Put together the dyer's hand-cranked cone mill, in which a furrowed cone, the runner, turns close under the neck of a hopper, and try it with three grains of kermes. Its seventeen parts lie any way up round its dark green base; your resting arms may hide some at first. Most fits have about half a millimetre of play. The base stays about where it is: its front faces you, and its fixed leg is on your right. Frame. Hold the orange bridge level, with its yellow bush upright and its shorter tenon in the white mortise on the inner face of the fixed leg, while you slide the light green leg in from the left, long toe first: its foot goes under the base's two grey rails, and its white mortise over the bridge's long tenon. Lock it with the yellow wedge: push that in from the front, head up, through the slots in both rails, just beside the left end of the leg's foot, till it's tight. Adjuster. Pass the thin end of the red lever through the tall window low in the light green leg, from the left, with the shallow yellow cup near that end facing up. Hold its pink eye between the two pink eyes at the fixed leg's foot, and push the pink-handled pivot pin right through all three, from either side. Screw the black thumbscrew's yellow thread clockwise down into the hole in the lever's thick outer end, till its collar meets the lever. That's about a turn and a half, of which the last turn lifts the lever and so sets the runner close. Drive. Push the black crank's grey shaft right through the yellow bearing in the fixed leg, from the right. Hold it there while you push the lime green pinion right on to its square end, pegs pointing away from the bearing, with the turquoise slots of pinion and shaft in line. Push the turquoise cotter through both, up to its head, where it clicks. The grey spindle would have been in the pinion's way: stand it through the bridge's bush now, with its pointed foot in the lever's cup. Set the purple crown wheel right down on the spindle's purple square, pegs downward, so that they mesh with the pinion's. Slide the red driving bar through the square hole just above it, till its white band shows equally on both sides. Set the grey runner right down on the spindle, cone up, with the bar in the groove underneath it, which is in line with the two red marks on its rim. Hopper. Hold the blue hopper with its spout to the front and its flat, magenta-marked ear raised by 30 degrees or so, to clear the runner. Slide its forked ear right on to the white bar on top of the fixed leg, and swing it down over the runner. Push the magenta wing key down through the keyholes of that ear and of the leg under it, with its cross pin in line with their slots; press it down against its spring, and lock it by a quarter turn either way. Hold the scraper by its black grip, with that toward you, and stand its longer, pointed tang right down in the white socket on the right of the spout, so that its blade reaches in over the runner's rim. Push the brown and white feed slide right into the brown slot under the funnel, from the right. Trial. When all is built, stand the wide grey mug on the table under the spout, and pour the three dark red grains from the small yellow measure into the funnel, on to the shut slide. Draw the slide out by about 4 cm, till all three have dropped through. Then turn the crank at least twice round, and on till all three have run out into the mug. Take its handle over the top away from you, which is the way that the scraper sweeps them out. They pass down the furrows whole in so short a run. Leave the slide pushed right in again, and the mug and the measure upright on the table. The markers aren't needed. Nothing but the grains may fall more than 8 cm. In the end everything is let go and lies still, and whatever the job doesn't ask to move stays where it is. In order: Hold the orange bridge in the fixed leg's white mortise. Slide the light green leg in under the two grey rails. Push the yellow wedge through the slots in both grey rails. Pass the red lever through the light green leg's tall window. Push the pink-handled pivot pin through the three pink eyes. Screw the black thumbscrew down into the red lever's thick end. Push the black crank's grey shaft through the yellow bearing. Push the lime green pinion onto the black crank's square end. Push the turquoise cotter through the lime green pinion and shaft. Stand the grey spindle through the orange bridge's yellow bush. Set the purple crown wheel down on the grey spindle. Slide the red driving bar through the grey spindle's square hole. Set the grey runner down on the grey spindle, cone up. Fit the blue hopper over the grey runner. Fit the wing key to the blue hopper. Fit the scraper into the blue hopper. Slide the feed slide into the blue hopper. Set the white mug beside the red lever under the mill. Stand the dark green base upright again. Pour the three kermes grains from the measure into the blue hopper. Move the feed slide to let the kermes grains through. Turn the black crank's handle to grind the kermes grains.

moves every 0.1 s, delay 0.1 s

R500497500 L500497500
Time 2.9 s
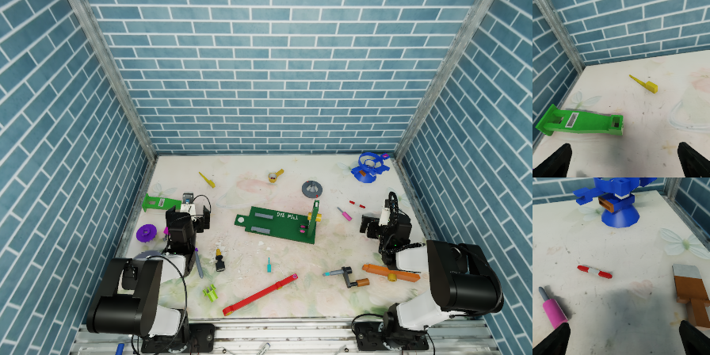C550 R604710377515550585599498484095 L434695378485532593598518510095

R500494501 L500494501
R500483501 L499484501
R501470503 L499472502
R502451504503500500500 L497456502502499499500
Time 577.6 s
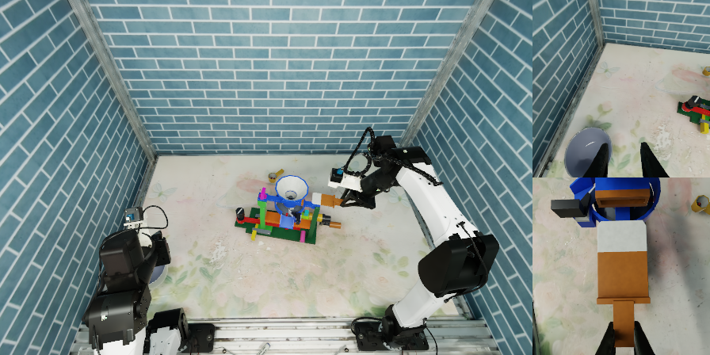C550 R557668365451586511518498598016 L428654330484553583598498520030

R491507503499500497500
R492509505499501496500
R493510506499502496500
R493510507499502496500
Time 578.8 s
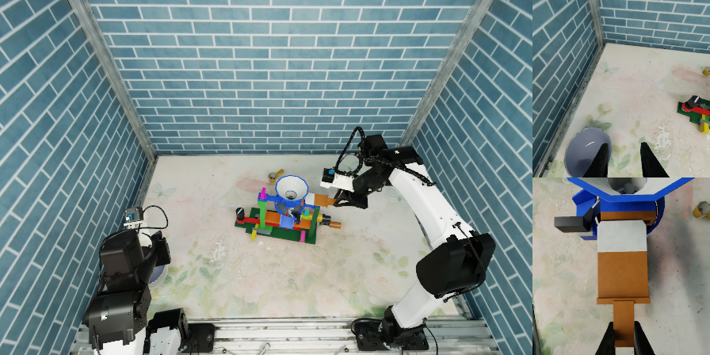C550 R552668365453587511518497598016 L428654330484553583598498520030

R500507504
R501503502
hold
hold
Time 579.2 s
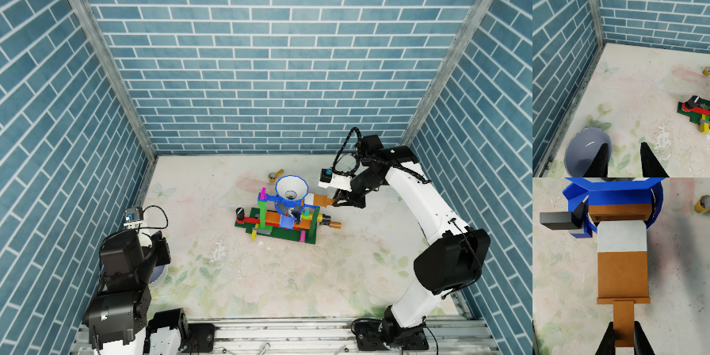C550 R552670366454588511519497598016 L428654330484553583598498520030

hold
R499500499
R498500499
hold
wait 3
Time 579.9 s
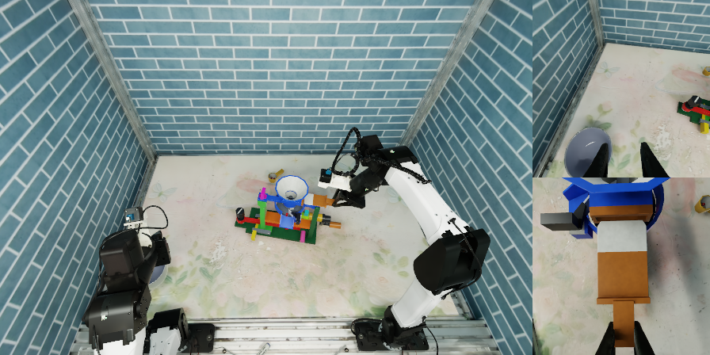C550 R551670366454588511519498598016 L428654330484553583598498520030

R498500500
R496500501501499501500
R494500501
R492499502
R492500502
R491500502
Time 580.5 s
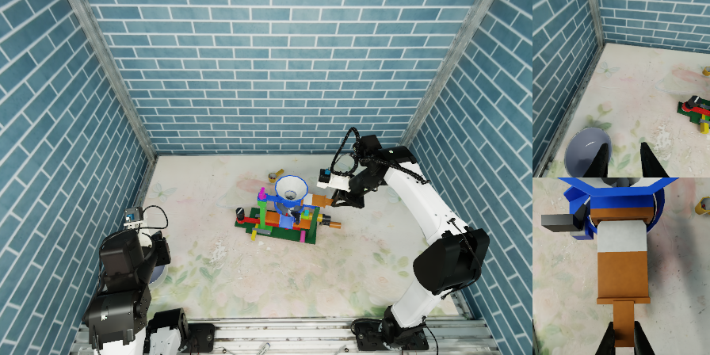C550 R551670366454588511518497598016 L428654330484553583598498520030

R490500503
R491501502
R494500501
R498500500
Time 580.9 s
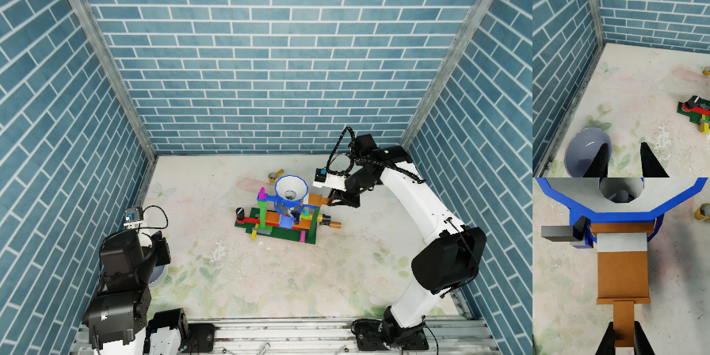C550 R547670367454588511518497598016 L428654330484553583598498520030

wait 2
R497500501
R493500501
R493500501
R492500501
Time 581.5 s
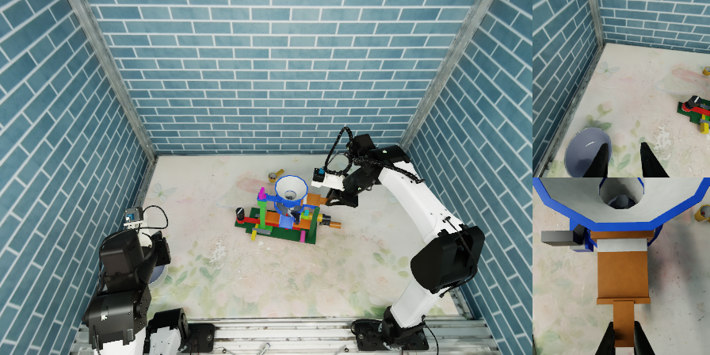C550 R546670367454588511518497598016 L428654330484553583598498520030

R492500501
R493500502
R492500502
R492499501
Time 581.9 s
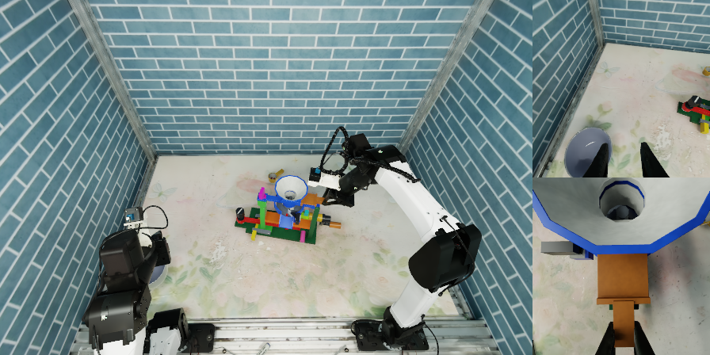C550 R544670368453588511518497598016 L428654330484553583598498520030

R493499501
R493499501
R492500502
R492499502
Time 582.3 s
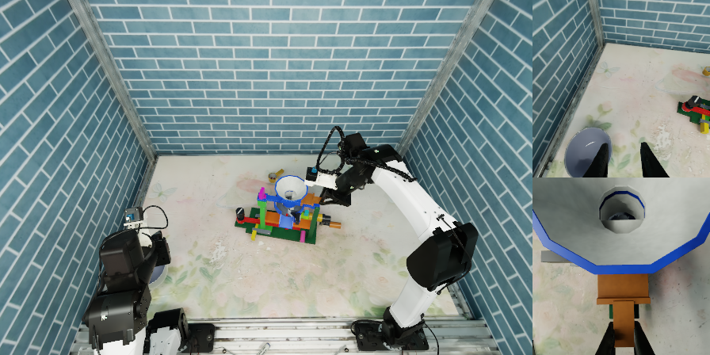C550 R541670368454588511518497598016 L428654330484553583598498520030

R492499502
R492500501
R493499501
R492499502
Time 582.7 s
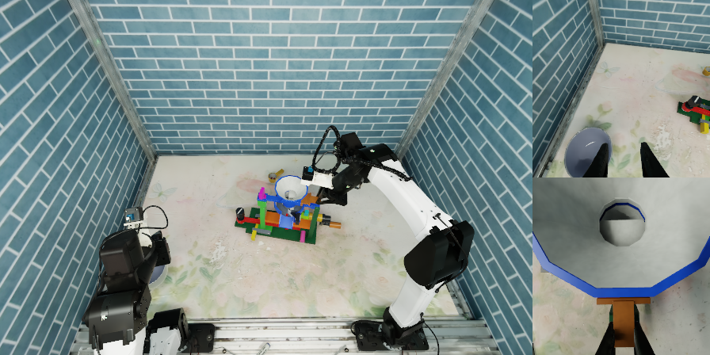C550 R539670368454588511518497598016 L428654330484553583598498520030

R491499502
R492499502
R493499501
R492499501
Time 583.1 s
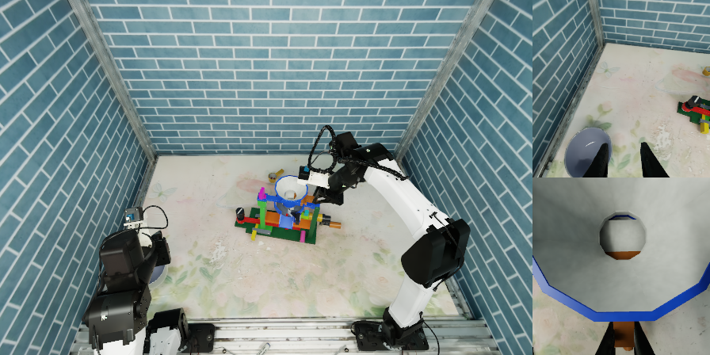C550 R536670369454588511518497598016 L428654330484553583598498520030

R494499501
R496499501
hold
hold
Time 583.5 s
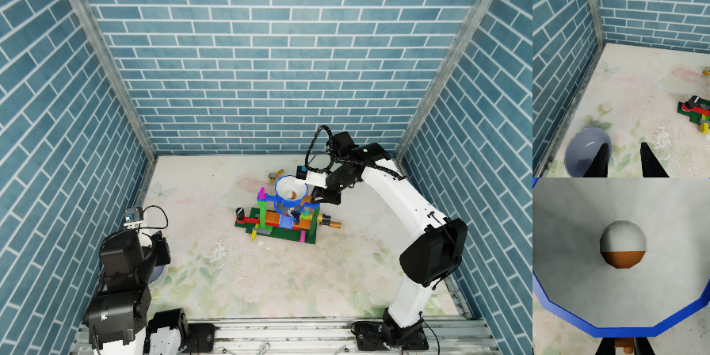C550 R535670369454588511518497598016 L428654330484553583598498520030

hold
R499500500500500500514
R499500500500500500514
R500500500500500500509
hold
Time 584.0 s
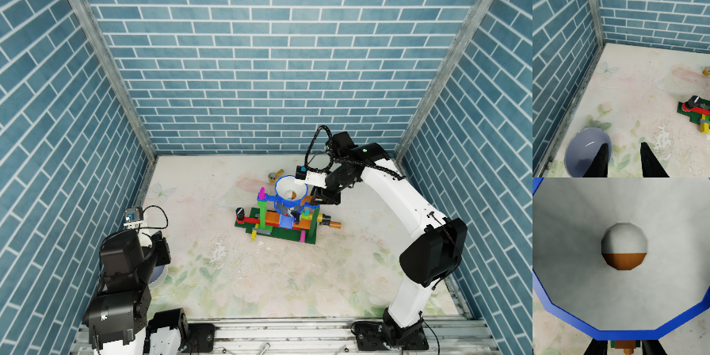C550 R534670369454588511518497598029 L428654330484553583598498520030

hold
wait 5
R505497499 L505497504499504499470
R509494498499501499500 L511495509497508497470
R514485495499502499500 L521494519492514493488
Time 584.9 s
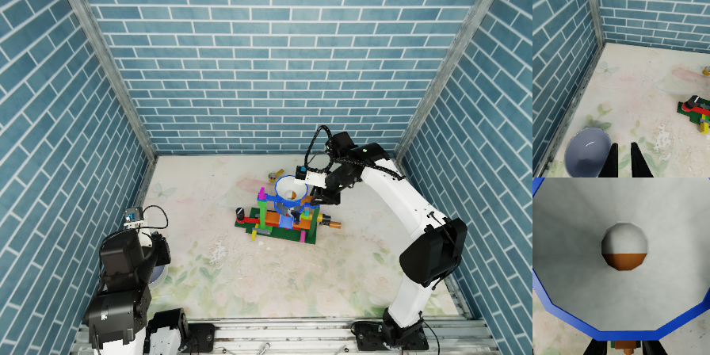C550 R534670369454588511518497598029 L429654331485554583598498519006

R520477492499503499500 L531493526488520490500
R532470489501510499500 L543495533483526486500
R542465486503515499500 L552498535480531483500
R556461478507526500500 L558501536477532479500
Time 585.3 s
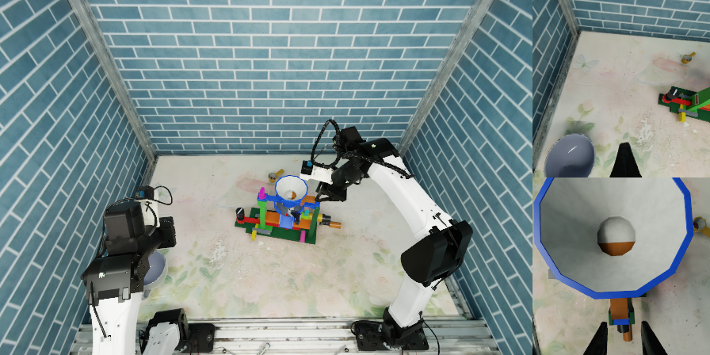C550 R540664369455588514523497597029 L436653341505566575599489503000

R566459472510534501500 L562504535476533476500
R570468465511541503500 L565508533474532474500
R569474468513545504500 L567510530473530472500
R564485469514547506500 L569512526473528469500
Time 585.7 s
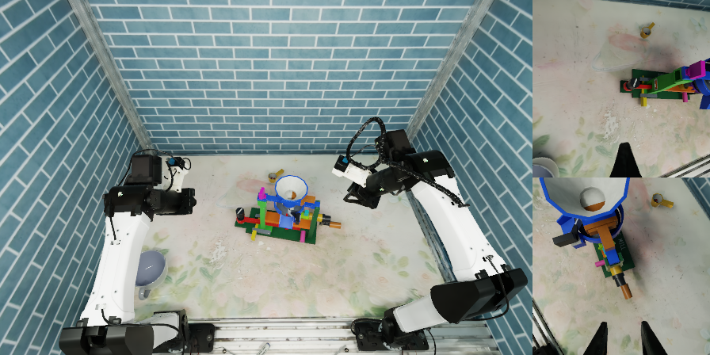C550 R557653361460586533549490587029 L450656356535579551594470483000

R562490472515548507500 L569513524472526467500
R558496472517547508500 L568518522471523466500
R556498473518547509500 L568521520469520466500
R552502474520546510500 L561520513471515468500
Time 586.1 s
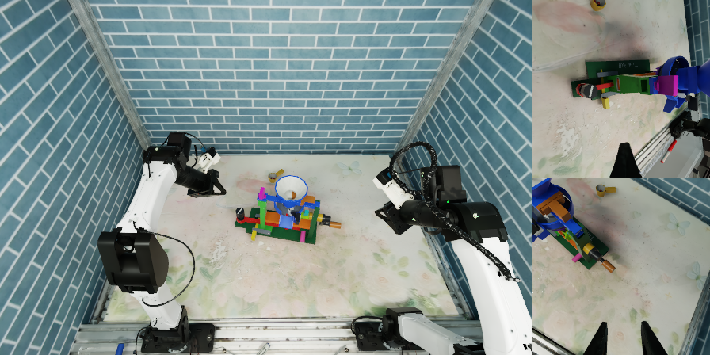C550 R579650346480577561586484548029 L471666372567574512574437476000

R549504476521546511500 L554516508473512471500
R543505480522542511500 L537505498478507477500
R540503484522539511500 L524496494484504482500
R531499492519530508500 L513488489489502487500
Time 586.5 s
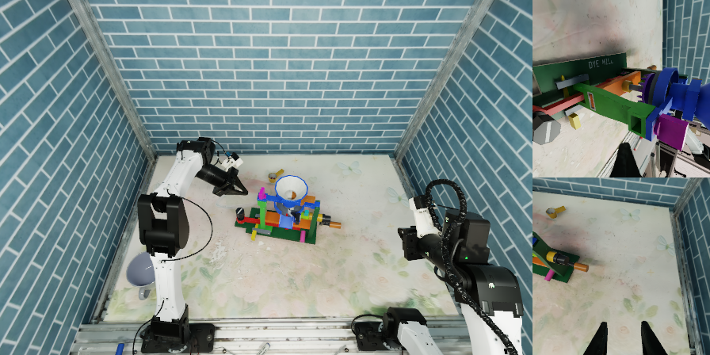C550 R593654333503563577599489505029 L485677379580558488557419485000

R524495498515522506500 L508484489492501490500
R515491503512514503500 L507486490494501492500
R511491506509509501500 L506489490493501493500
R508492506508505500500 L505491491493501494500
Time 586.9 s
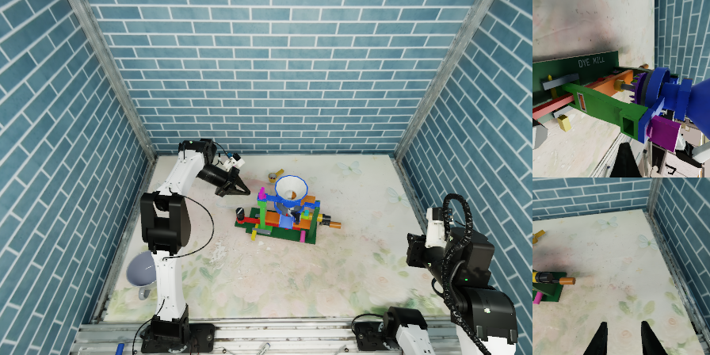C550 R598655330515557581599496485029 L487676379583554486552416487000

R507492506507504499500 L505491491494501494500
R505493505506503499500 L504493491494501495500
R503493505506502499500 L503495493495500497500
R503494504505501499500 L502497495496500498500
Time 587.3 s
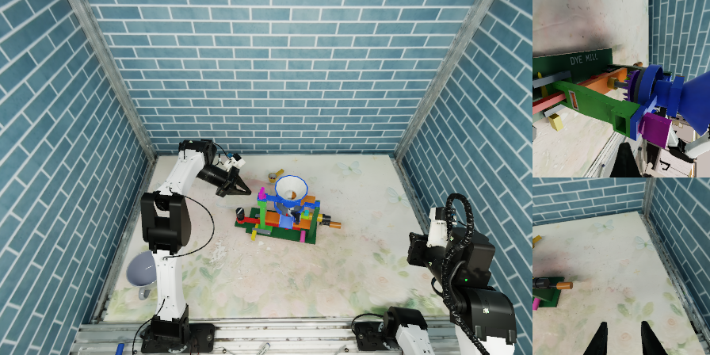C550 R599655331517555582598497481029 L488674377585550484549413490000

R502495503504501499500 L501499498
R501496503
R501498502
hold
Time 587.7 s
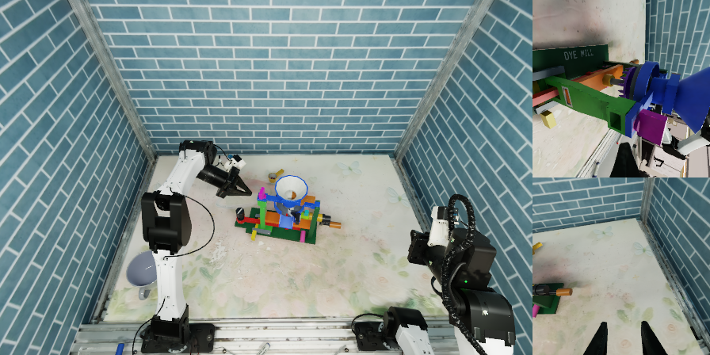C550 R600653332518551584598497480029 L488674376586548482547412492000

hold
hold
R499502499
R499502499
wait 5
L500501500
L501501500
L504503500
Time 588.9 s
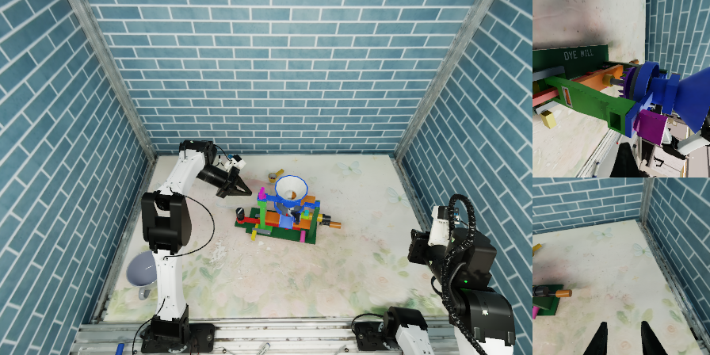C550 R600653332519551584598497480029 L488674377586548482547412492000

L506504499
L508505497
L509505496
L508503496
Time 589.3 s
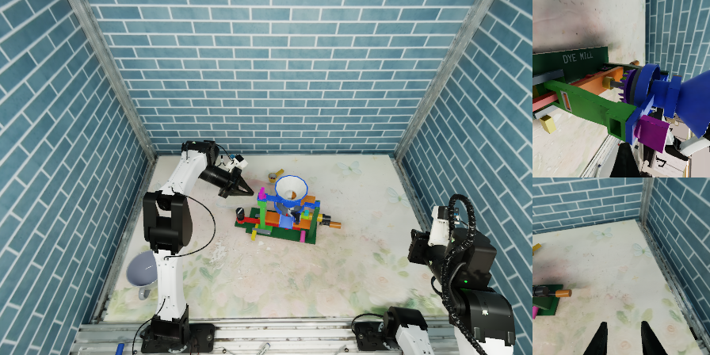C550 R600653332519551584598497480029 L490675377586548482547412491000

L508500496
L506498496
L505496496
L503493496
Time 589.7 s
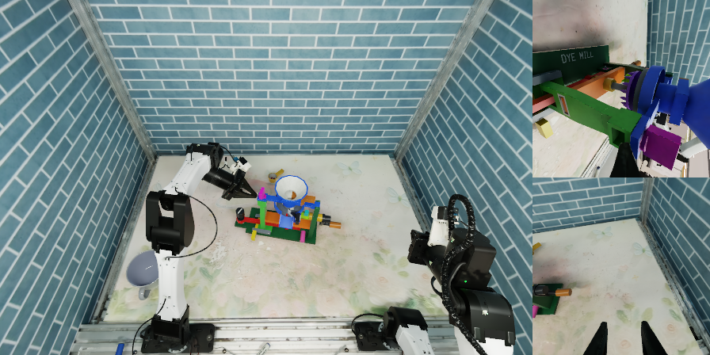C550 R600654332519552584598497480029 L492677377586548481548412492000

L501493496
L500492495
L500492495
L500492495
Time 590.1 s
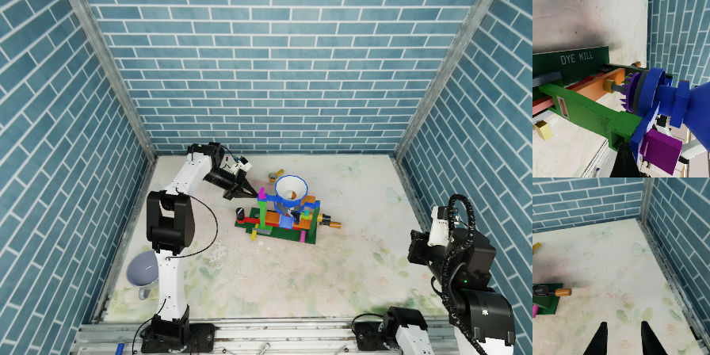C550 R600654332519552584598497480029 L493677377586548482548412492000

L500492496
L500493497
L500497498
hold
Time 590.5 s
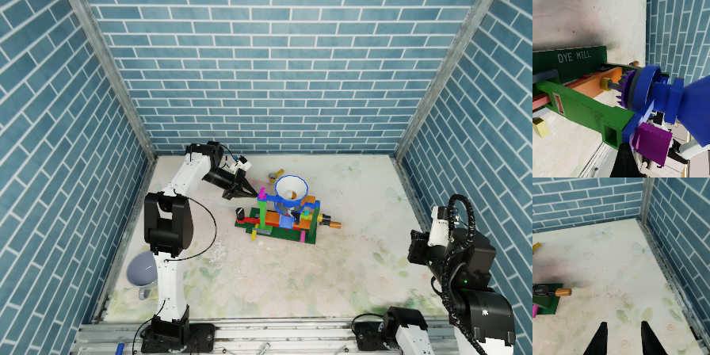C550 R600654332519552584598497480029 L493675376586548483548412492000

L500502500
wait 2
L500501500
L501500500
L503499499500501499500
L505497498500501498500
L507496497500501497500
L509495496499502496500
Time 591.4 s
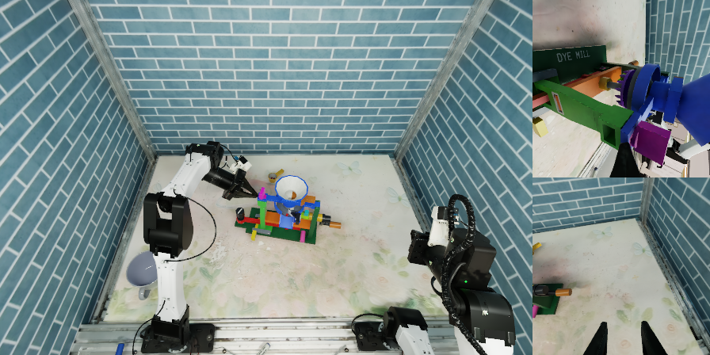C550 R600654332519552584598497480029 L493675375586548483548412492000

L509494496499502496500
L508494496499502496500
L508494497499502496500
L508494497499502496500
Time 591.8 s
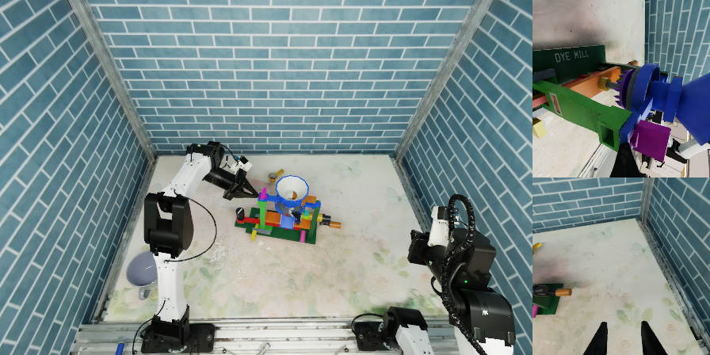C550 R600654332519552584598497480029 L494675375586548482547412492000

L507494497499502496500
L507494497499502496500
L508494496499502496500
L507496497500501497500
L506496498500501497500
L506496498500501497500
L506496498
L505496498
L503497499
L502498500500500498500
L501498500
L500499501500500499500
L499500501
L498500502500500500500
L497501502
L496501503501499501500
L495501503
L494501504
L494499505
L493497506
L492497506
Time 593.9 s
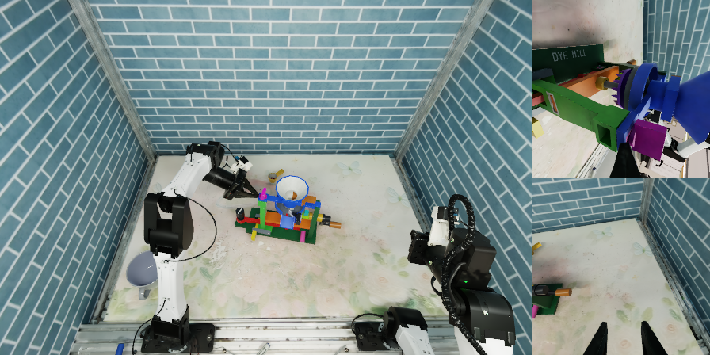C550 R600654332519552584598497480029 L494674375586547482547412492000

L490499506
L489501505
L488502505
L486501506
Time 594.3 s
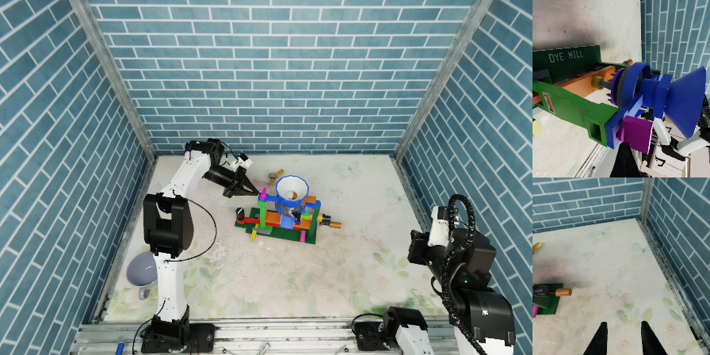C550 R600654332519552584598497480029 L494671375586547482546412490000

L483500506500499502500
L477502504500498504500
L472505501500498506500
L460512494503498512500
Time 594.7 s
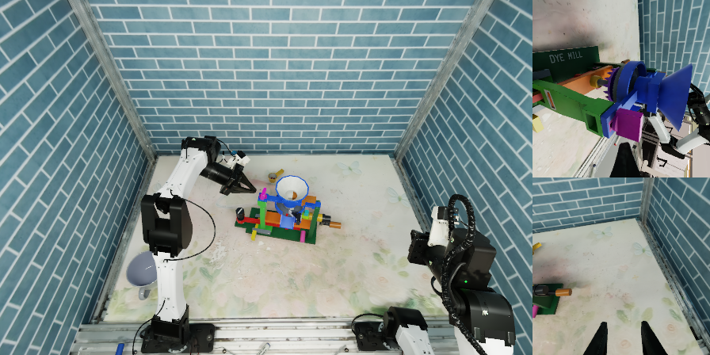C550 R600654332519552584598497480029 L491668375587547483546412489000

L450515489506498517500
L436520478510498524500
L428519471514498529500
L421524465515499534528
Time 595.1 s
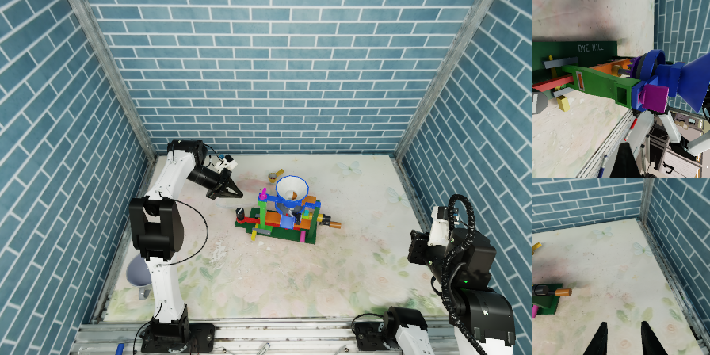C550 R600654332519552584598497480029 L479672371581557487556418488000

L418528464516501536528
L417534461513501538520
L417538459511502539500
L419538455508502540500
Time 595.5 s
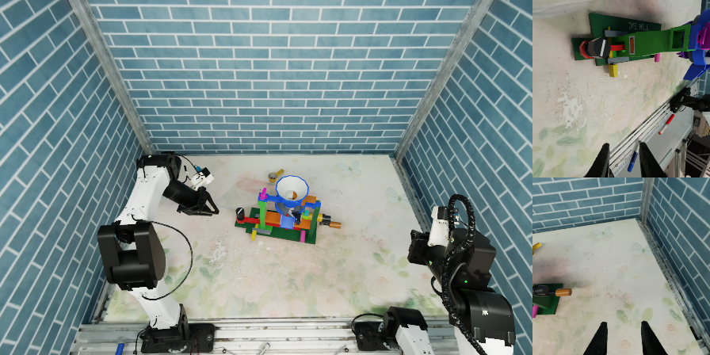C550 R600654332519552584598497480029 L458677357562579497577439480027

L420537452506503540500
L423536449504503540500
L425536447501502540500
L433533450499502537500
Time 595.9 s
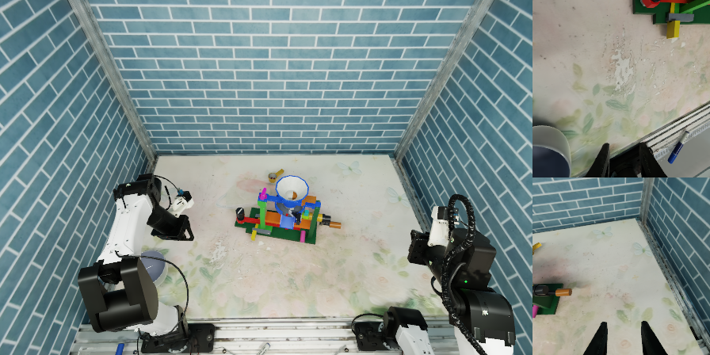C550 R600654332519552584598497480029 L439686340534594503592467477027

L439530453497502534500
L451522466497502528500
L460517476496501522500
L470510488497501516500
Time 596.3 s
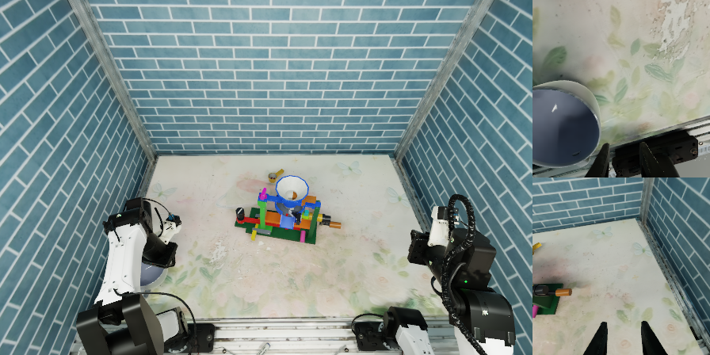C550 R600654332519552584598497480029 L427694326510599502596491475027

L477507494497500512500
L481505496498499509500
L484504497498499508500
L485504496498498507500
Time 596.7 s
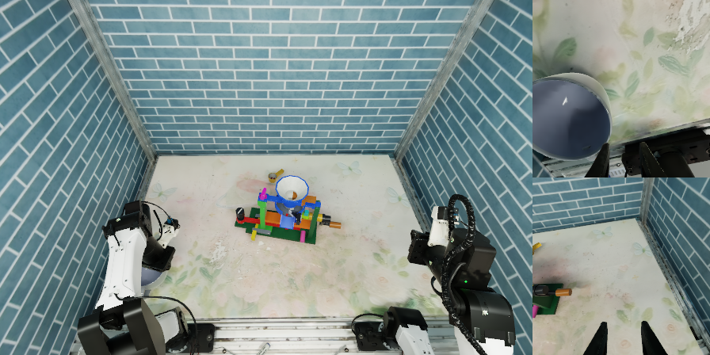C550 R600654332519552584598497480029 L424695324504600502596496473027

L485504496498498507500
L487503496498498506500
L491502498498499505500
L495501499499500503500
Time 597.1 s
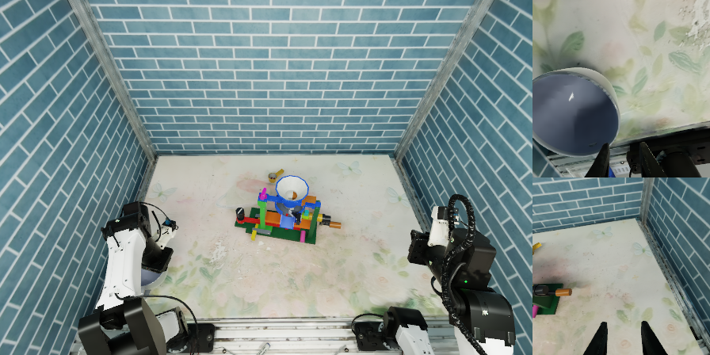C550 R600654332519552584598497480029 L421696324500600501597500475027

L498501499
hold
hold
hold
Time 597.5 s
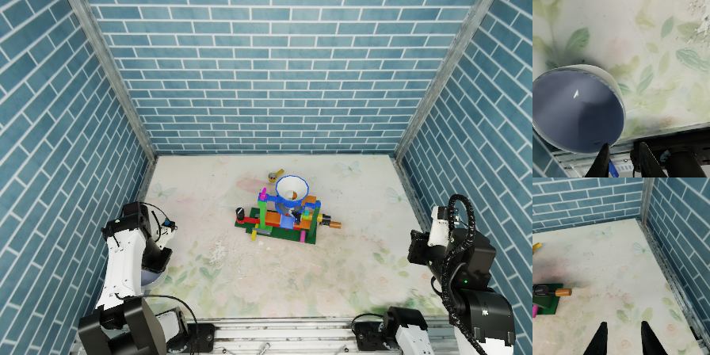C550 R600654332519552584598497480029 L420696323497600500597503475027

hold
L502503501
L502506502498500500500
L502514503496500501500
L501521504495499502500
L501526503495498502500
L499526504497497502500
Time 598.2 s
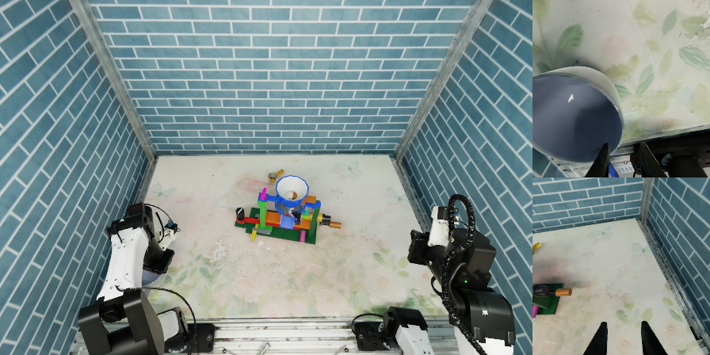C550 R600654332519552584598497480029 L421701323497600496596502473027

L497521504499497502500
L497517504500497502500
L497511504501498502500
L498507503
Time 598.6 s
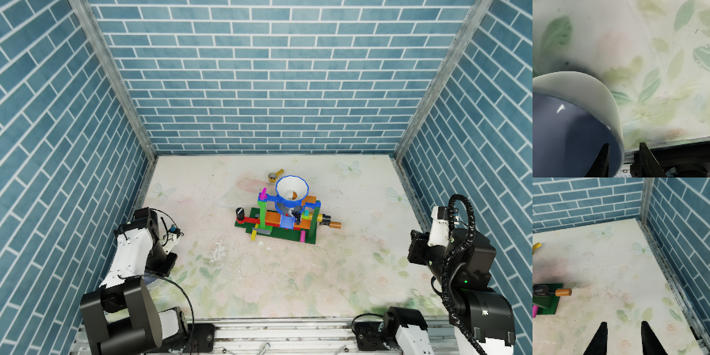C550 R600654332519552584598497480029 L420707323496600493597502474027

L499504503
L500503502
L500502501
L501502500
